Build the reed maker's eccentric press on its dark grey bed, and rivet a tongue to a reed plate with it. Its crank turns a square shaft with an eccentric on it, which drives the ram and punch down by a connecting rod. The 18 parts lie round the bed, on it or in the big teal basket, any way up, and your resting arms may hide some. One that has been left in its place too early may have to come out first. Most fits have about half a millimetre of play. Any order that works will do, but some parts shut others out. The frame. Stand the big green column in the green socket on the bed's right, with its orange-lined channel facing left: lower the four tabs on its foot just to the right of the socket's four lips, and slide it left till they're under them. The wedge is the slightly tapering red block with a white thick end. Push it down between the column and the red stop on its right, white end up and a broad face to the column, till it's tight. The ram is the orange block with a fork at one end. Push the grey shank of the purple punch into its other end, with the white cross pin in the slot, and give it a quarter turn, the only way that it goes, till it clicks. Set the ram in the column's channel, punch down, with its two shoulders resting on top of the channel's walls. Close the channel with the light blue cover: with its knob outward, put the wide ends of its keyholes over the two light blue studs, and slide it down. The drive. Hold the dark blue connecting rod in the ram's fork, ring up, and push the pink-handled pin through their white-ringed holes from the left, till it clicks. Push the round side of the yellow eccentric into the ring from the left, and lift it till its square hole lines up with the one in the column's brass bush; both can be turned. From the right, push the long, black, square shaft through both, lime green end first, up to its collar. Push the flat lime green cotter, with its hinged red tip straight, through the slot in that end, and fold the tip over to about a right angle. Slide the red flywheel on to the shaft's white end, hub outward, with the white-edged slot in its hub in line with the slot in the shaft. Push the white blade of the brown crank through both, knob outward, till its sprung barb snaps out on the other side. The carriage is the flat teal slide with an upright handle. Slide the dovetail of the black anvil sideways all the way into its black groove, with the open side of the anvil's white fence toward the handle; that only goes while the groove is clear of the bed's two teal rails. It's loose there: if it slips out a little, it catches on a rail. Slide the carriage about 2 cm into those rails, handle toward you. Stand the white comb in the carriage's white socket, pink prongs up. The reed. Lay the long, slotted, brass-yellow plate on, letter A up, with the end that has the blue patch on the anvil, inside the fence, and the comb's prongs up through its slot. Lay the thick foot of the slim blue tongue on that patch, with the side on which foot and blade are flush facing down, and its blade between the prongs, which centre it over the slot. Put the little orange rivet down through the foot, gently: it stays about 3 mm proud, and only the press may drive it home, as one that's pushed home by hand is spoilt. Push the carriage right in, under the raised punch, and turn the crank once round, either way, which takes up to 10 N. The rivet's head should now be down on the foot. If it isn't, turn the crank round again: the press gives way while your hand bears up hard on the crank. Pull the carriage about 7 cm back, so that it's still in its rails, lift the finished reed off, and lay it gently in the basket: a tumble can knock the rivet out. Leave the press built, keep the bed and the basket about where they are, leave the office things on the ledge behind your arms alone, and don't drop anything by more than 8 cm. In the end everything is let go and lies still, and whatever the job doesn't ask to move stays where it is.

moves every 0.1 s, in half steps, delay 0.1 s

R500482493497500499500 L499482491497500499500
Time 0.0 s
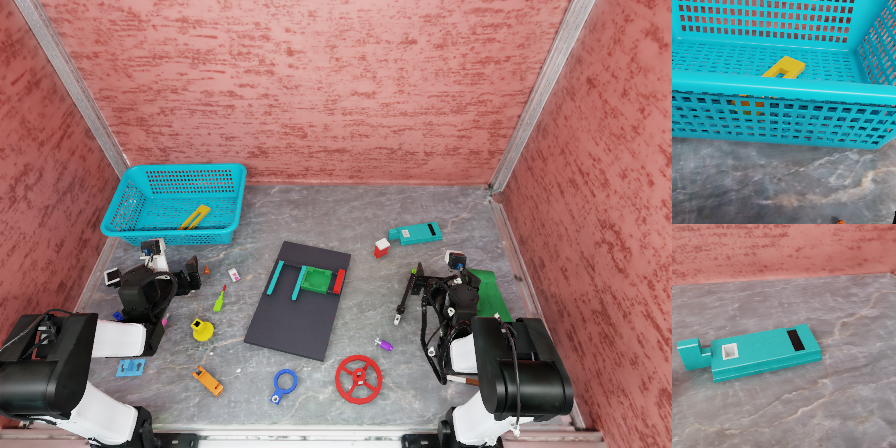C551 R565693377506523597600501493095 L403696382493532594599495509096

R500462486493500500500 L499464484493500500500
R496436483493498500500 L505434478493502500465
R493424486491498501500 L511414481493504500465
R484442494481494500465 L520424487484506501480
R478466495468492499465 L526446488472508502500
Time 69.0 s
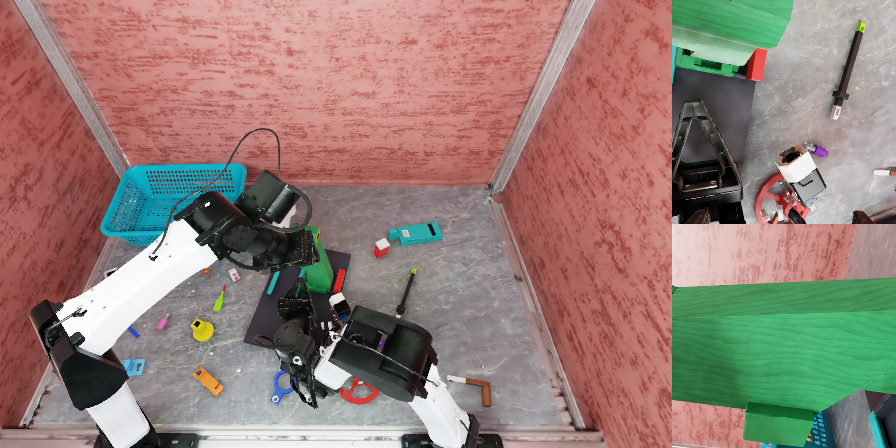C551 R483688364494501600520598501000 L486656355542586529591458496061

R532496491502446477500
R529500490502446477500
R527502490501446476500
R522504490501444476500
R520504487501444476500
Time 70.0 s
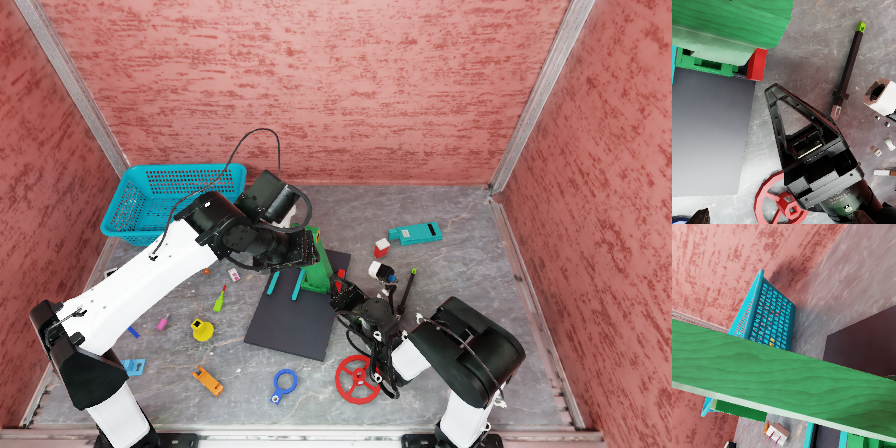C551 R500689367444514582546587516000 L486656355542586529591458496061

R507532481495440470500
R503532483496442472500
R501524490497442473500
R499522496498442475500
R502524496498442475500
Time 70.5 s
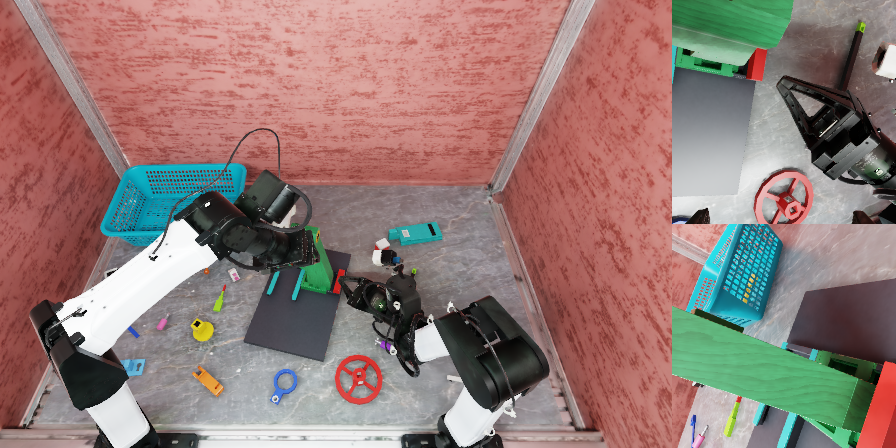C551 R505694369427529562555579528000 L486656355542586529591458496061

R501526494496444476500
R503534493493446476500
R501542494489448476500
R502552496486450476500
R501556502486454478500
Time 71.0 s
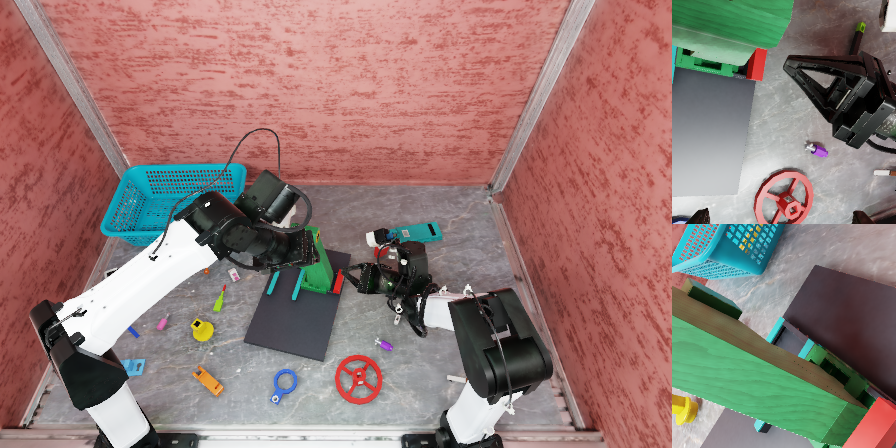C551 R506694374418539541556569545000 L486656355542586529591458496061

R499554503487458480500
R500546493487468487500
R493544486487476494500
R488542479487482499500
R484538487488486501500
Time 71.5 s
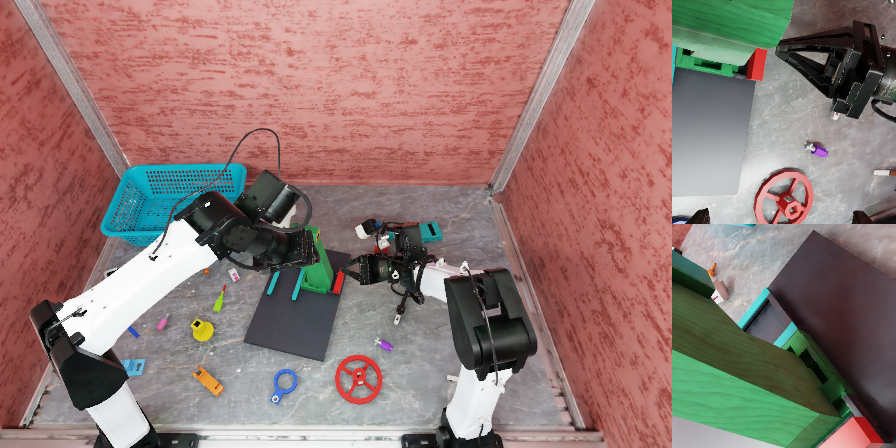C551 R505698377417549526555565553000 L486656355542586529591458496061

R482532490489490502500
R479524494492490503500
R477524494492490503500
R478526495492490503500
R482524495491494504500
